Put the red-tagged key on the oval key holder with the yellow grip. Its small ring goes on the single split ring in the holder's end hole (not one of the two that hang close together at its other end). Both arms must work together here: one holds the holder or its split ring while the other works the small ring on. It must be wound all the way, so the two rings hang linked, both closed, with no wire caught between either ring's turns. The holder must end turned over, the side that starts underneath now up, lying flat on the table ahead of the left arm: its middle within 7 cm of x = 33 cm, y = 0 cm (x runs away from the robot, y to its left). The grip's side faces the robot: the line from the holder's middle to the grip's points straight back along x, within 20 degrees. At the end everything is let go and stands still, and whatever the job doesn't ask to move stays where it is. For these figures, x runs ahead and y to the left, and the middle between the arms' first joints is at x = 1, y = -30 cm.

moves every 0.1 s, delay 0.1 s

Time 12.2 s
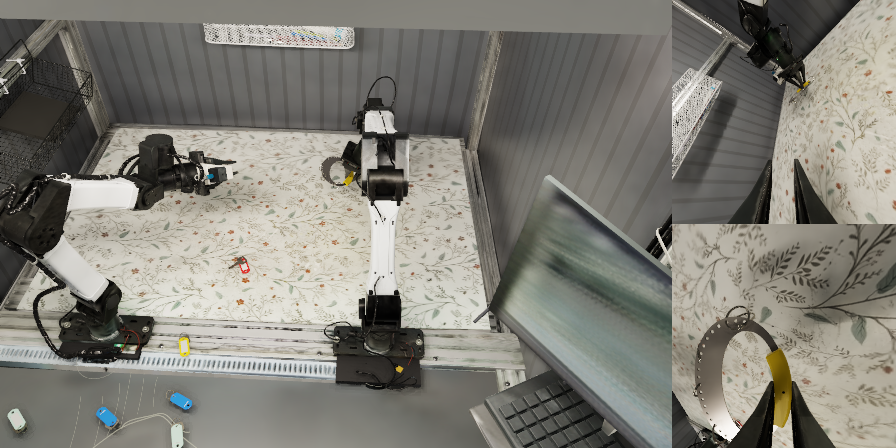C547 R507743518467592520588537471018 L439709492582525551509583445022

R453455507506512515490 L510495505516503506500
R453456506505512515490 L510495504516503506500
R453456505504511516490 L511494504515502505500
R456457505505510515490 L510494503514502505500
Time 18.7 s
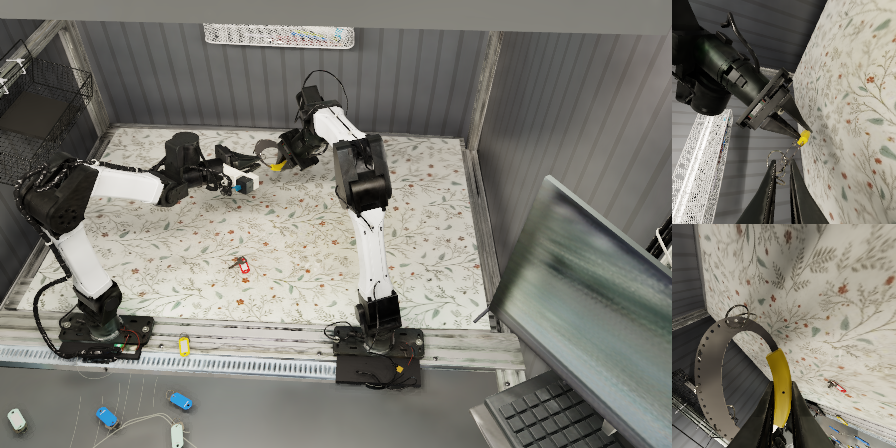C547 R463724507442580518555555437018 L452709497582521553493596473014

hold
L496499497
L493498495
L491498494
L491498491500501500507
L489501490499501500507
L488504490498501501505
L487505489
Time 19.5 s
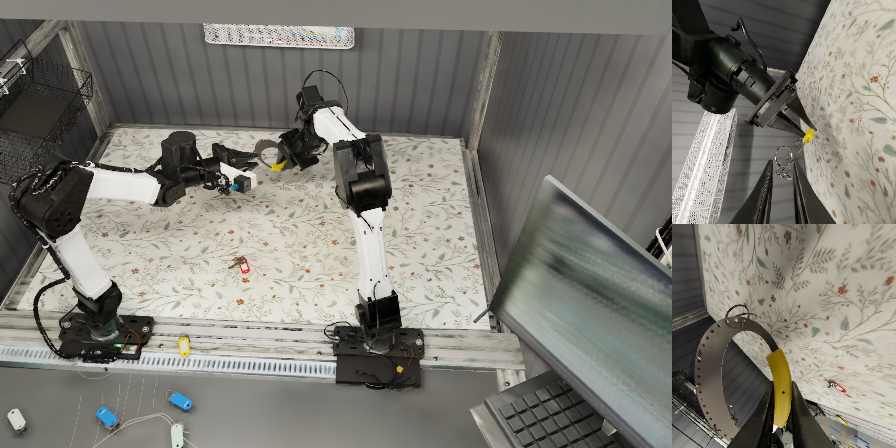C547 R463724507442580518555555437018 L450707496582519554495597474021

L489504489
L492506490498502502500
L495509492497502502500
L496512492497502502500
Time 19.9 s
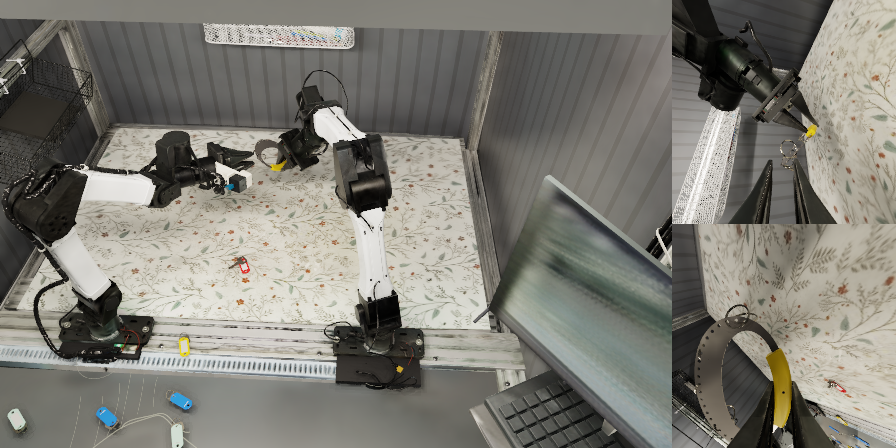C547 R463724507442580518555555437018 L448705495582517554496597476021

L496512493497502502500
L496512493497502502500
L497507494498501502500
L498503496
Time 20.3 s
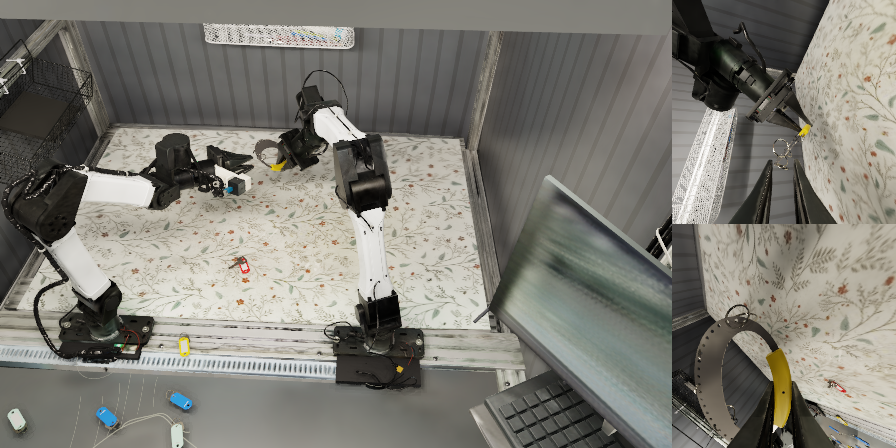C547 R463724507442580518555555437018 L448707494582519553494596474021

L499501498
hold
L500503500
L500502500
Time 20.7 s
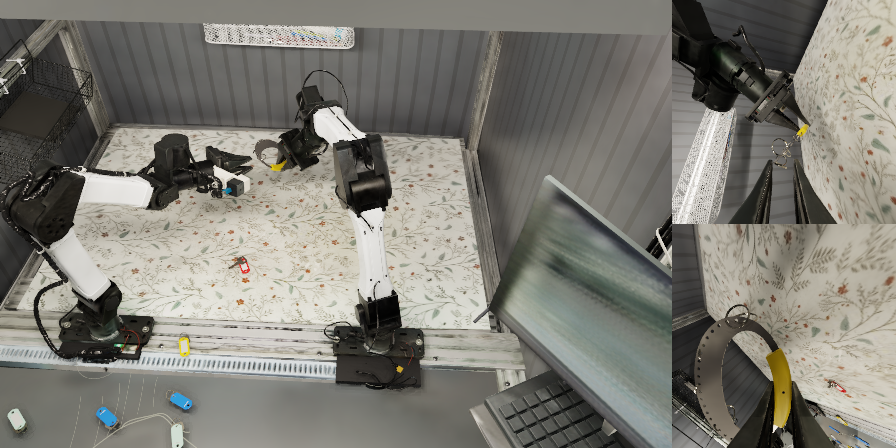C547 R463724507442580518555555437018 L447707494583520553494596474021

hold
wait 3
R501496502505499495490 L499500501495499497500
R502492504511498490490 L499500501490497494500
R502488506515497487490 L499500502486496491500
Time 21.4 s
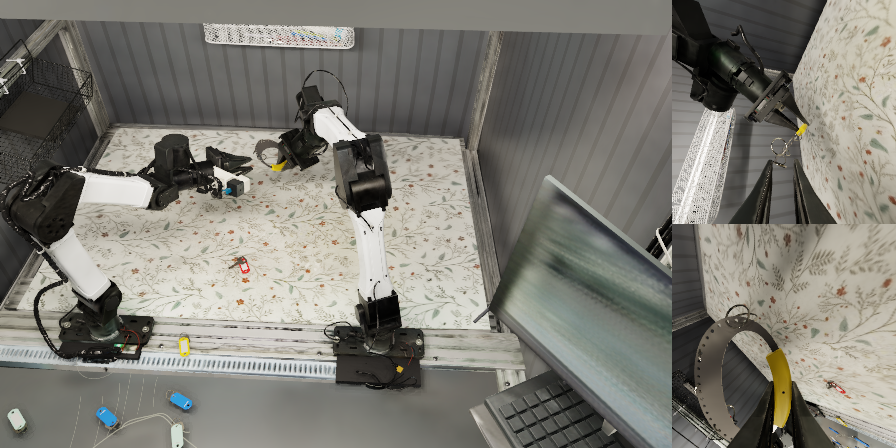C547 R464724507444581519556554438018 L447707493583520553494596472021

R502482506518496486490 L499499503484495490500
R503476508521496486490 L498499503482495489500
R505470510523497485490 L498498504482494489500
R506466511525497486490 L498498504482494488500
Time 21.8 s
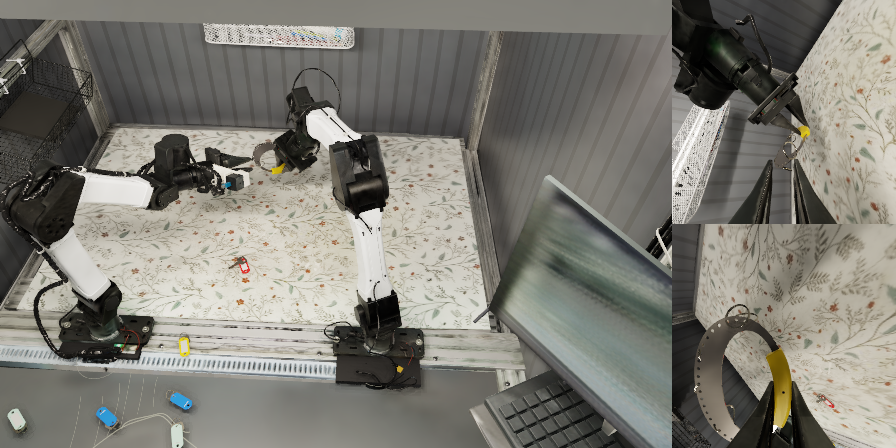C547 R464725508456586526567551446018 L447708494582521552502591459021

R505466512525497486490 L498496505482494488500
R506469512524497486490 L498496505482493488500
R506473511523497485490 L498495506482493488500
R507476510522497485490 L498494506483493489500
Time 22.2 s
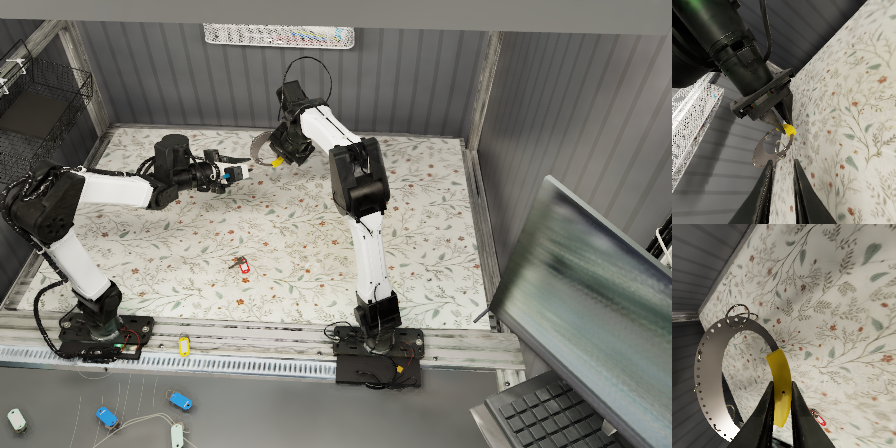C547 R464719510466585540577549460018 L447708494582522552513583445021

R507477509520498487490 L498494506485493490500
R506477508519498489490 L498492506487494491500
R506475509519499490490 L498490507489494491500
R505475508519499491490 L499489507489494490500
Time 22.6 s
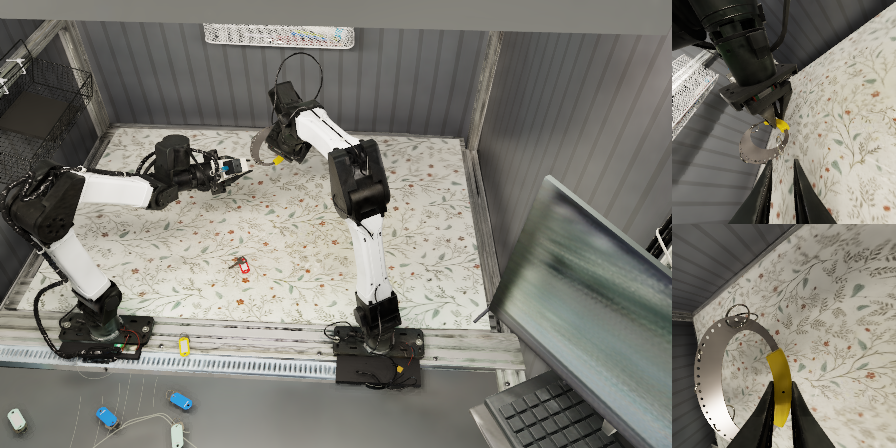C547 R465717512476583550585543470018 L446710494582525552521572434021

R504474508518499491490 L499487508490494490500
R504476507515499494490 L499487507493495492500
R503479506512500497490 L499487507496496494500
R503482505509501500490 L499487507499497496500
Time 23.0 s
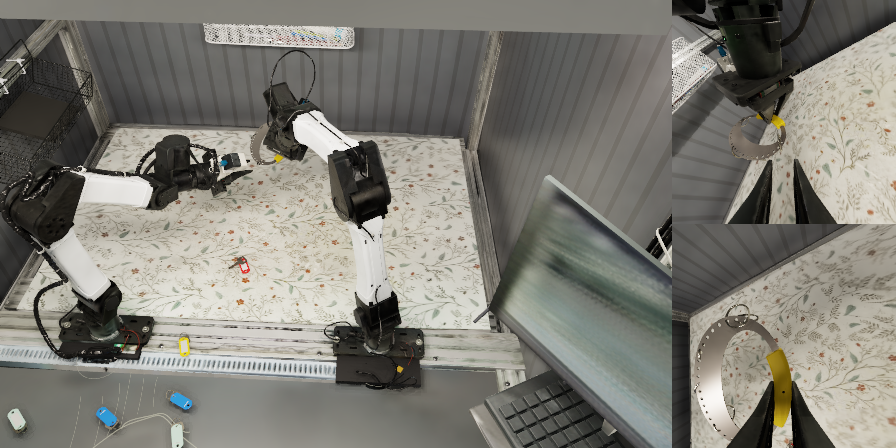C547 R466715513482580558590538476018 L446710494581525552527564428021

R502483503508501501490 L499487507500497497500
R502483502507501501490 L500486507501497497500
R502484502507501501490 L500486507501497497500
R501484502506501502490 L500487506502498498500
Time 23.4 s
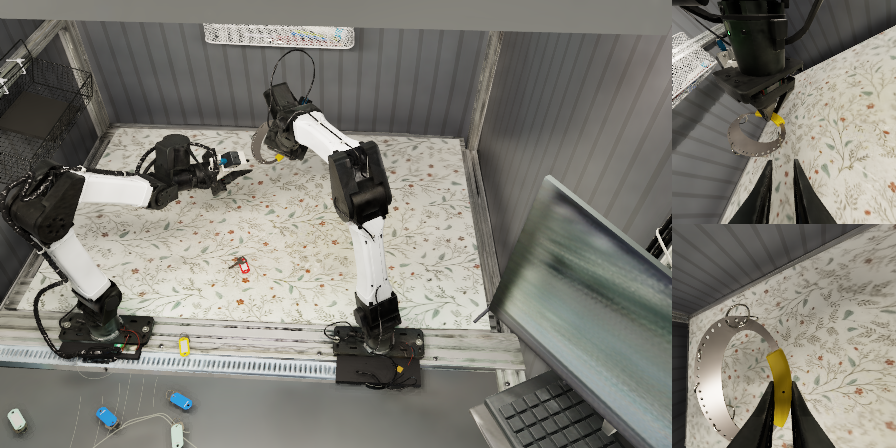C547 R466714513483579559590537478018 L446710494581525553528562427021

R500489502504501502490 L500492503
R499496501 L499496502
R499502500
R499504500
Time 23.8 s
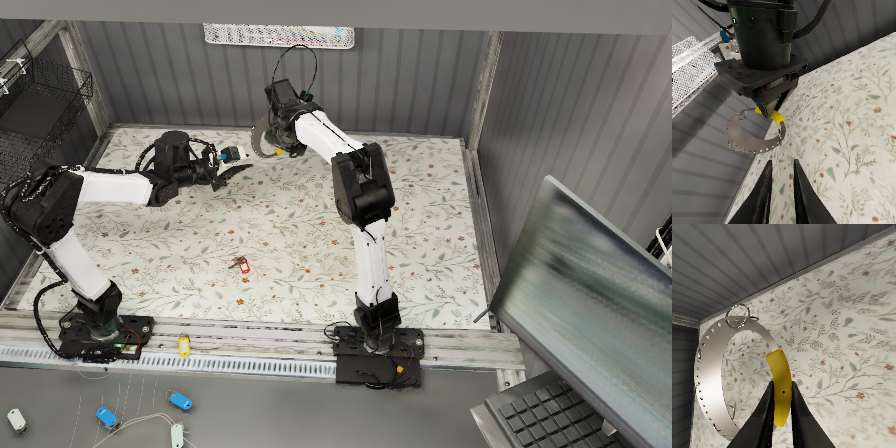C547 R467710514482575564589540479018 L446707496581523555531563428021

R499503500
R500503500
R500502500
R500502500
R500502500
R500502500
R500502500
R500502500
R500502500 L505500501499496496500
R500502500 L509500503498493492500
R500502500 L509500503498492492500
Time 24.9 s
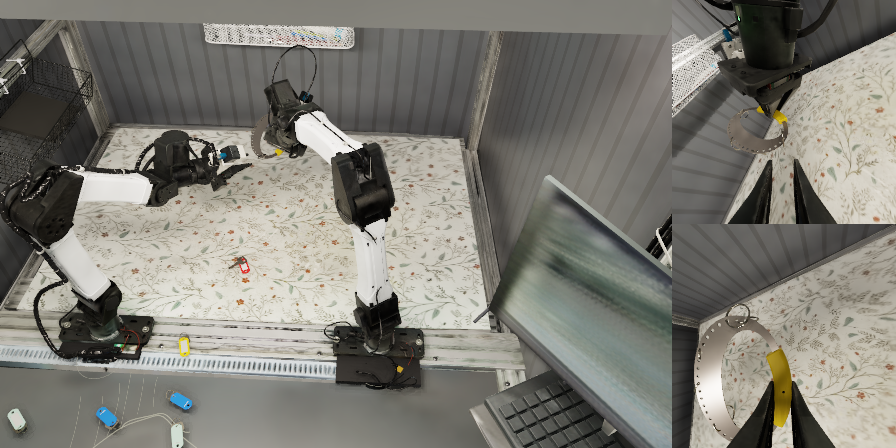C547 R467710514482575564589540479018 L446707496580522556533562429021

R500502500 L510504504499494493500
R500502500 L508510506498496496500
L507512506498497498500
L508511505
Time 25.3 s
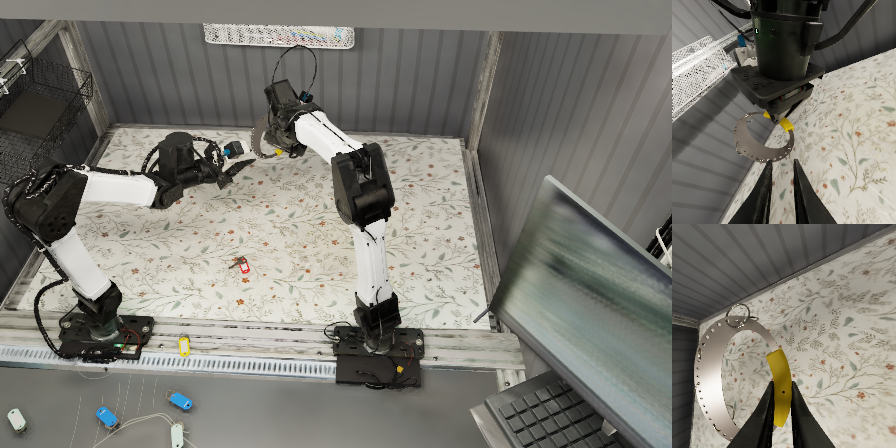C547 R467710514482575564589540479018 L448705498578518560540560430021

L510507505
L510504505
L509502503
L507502502
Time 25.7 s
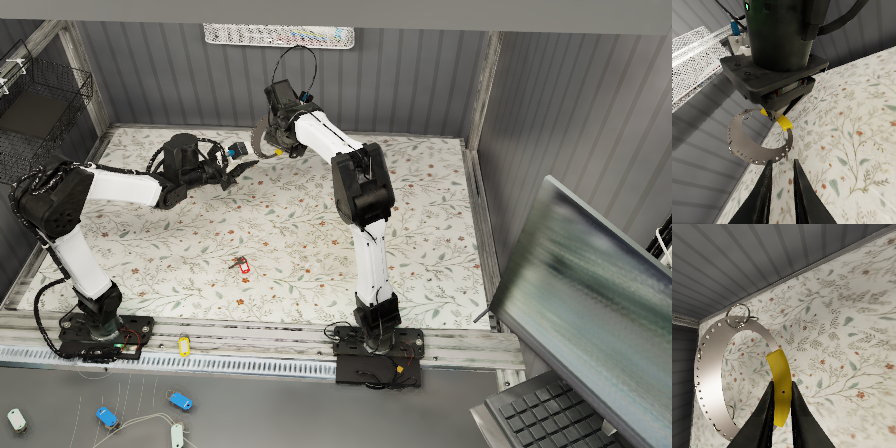C547 R467710514482575564589539479018 L449707499577520561541559430021

L506502501
L506502501
L506503501
L506503500
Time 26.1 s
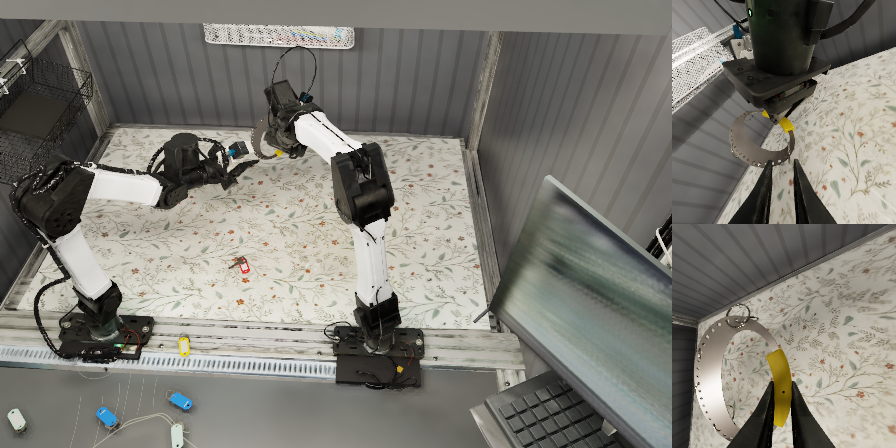C547 R467711514482575563589539479018 L450707499577519561541559430021

L504503500
L502501500
hold
hold
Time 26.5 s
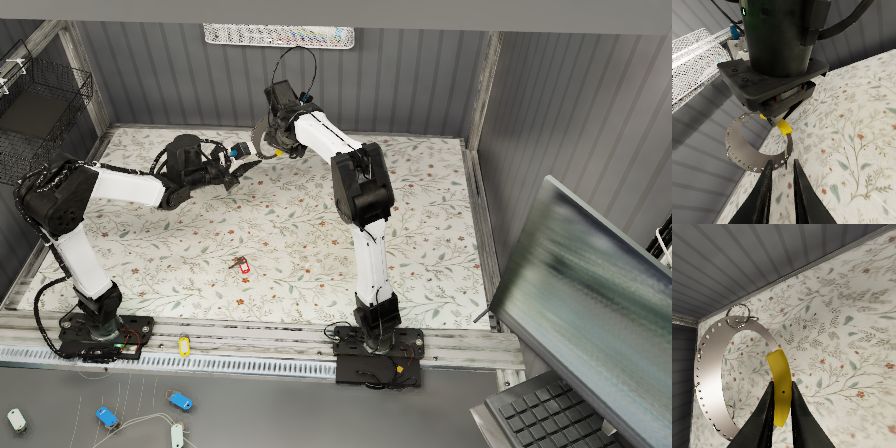C547 R467711514482575563589539479018 L451708499577518561541559430021

hold
L500503499
L500503499
L500503499
L499503500
L499503500
L499502500
L500503499
L501503499
L501503499499500500492
L500503499500500500492
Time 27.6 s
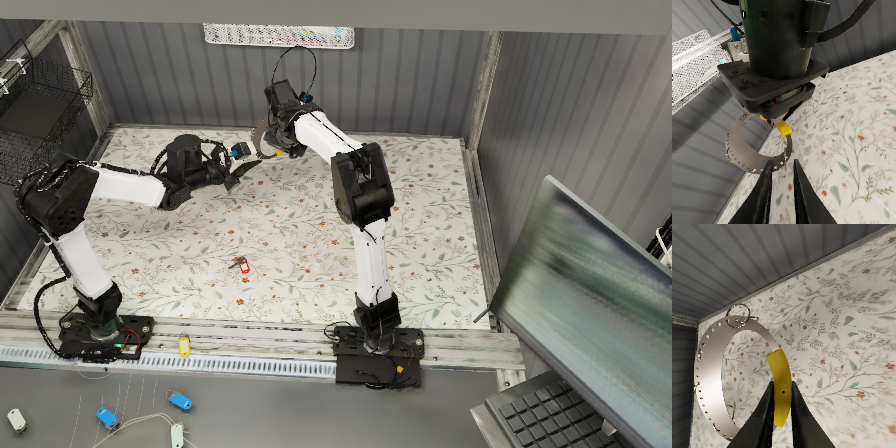C547 R467710514482575563589539479018 L451707499577518561541559430020

L500502499500500500495
hold
hold
hold
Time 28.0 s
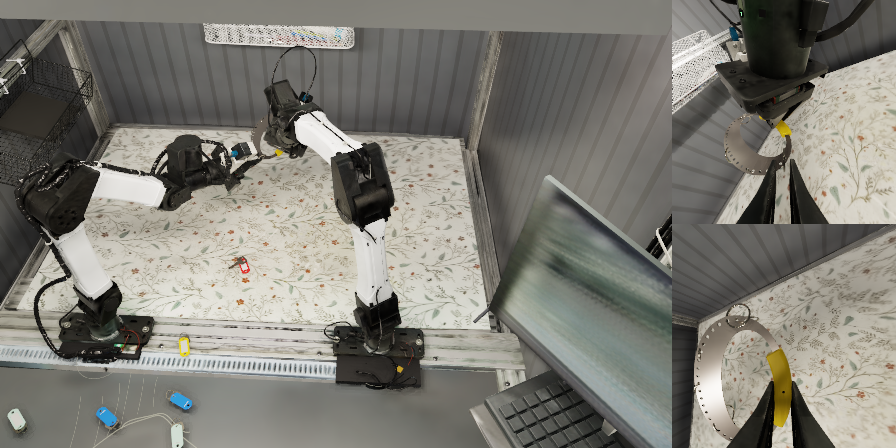C547 R467710514482575563589539479018 L452707499577517561542559430014

L500502499500500500486
L500501499500500500486
hold
hold
